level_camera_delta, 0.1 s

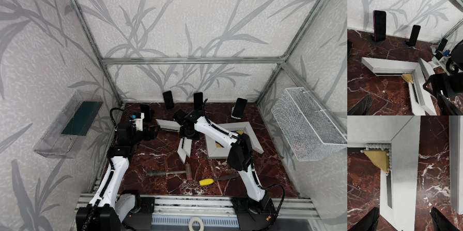R 74 772 436, 4 98 19, 98 -1 -17, 66. L -133 649 430, 54 39 75, 82 -47 -34, 86. Camera 892, -2 79 62, 100 3 0

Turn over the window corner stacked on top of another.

R500498501501500500499 L500500500500500500499
